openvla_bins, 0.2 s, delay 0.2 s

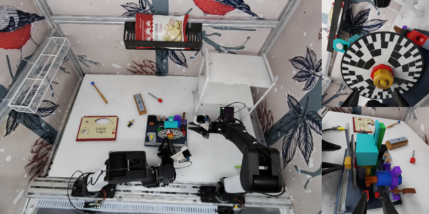R 153 97 887, -88 0 47, 20 -90 38, 22. L 37 174 885, 6 -83 55, 42 52 74, 46. Camera 932, 0 -54 -84

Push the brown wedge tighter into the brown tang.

128 122 127 111 143 139 92 111 130 116 117 130 131 125
